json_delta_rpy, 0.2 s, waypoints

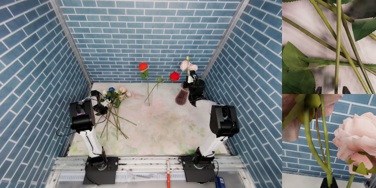R 548 -311 275, 100 1 -3, 1 -98 18, 4. L 385 364 23, 22 -12 -97, -48 -87 -1, 26. Camera -145 73 876, 65 -2 -76, -1 -100 1

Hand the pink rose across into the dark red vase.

{"right": {"position": {"x": -2.2, "y": 2.8, "z": -10.3}, "rotation": {"roll": 0.3, "pitch": 0.1, "yaw": 1.3}, "grip": 0.00}, "left": {"position": {"x": 0.3, "y": -2.7, "z": -3.3}, "rotation": {"roll": 0.1, "pitch": 0.0, "yaw": -0.2}}}
